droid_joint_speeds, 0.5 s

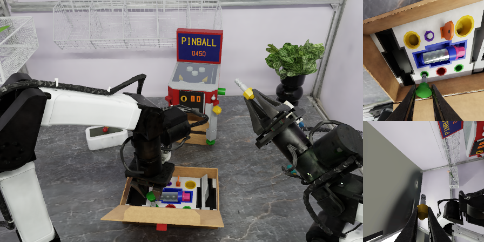R joints 47 21 11 38 6 107, 179 -147 345, 68 56 47, 12 56 -82, 19. L joints -54 92 66 -62 -1 -34, 165 75 82, 1 -1 -100, -35 -94 0, 27. Camera -357 22 678, 81 -3 -58, -4 -100 0

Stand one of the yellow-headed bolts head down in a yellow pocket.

[0.00, 0.00, 0.00, 0.00, 0.00, 0.00, 0.92, 0.01, 0.04, -0.07, 0.09, 0.00, 0.00, 0.82]
